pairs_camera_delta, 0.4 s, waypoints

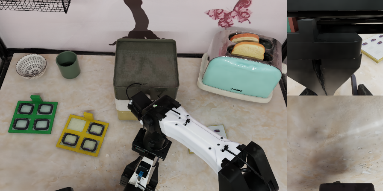R 10 192 814, -18 67 72, 90 40 -15, 0. L 14 204 803, 41 -65 64, 90 41 -15, 49. Camera 867, 2 -54 -84

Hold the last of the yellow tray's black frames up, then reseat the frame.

R: position x=+3 y=-3 z=-1 rotation rx=+0.1 ry=+0.3 rz=-0.2 grip=+13 | L: position x=+0 y=+1 z=+4 rotation rx=-0.3 ry=-0.4 rz=+0.5 grip=-15
